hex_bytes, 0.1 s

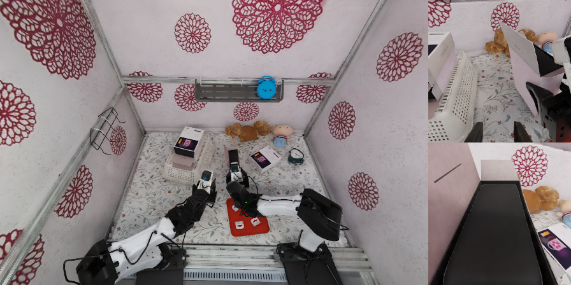R 108 770 466, -1 21 98, 98 -19 5, 50. L -16 710 382, 32 27 91, 94 1 -34, 30. Camera 937, 0 76 65, 100 0 0

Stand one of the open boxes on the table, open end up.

7C781A7FE7CC7F783C87A800800800800800800ABA
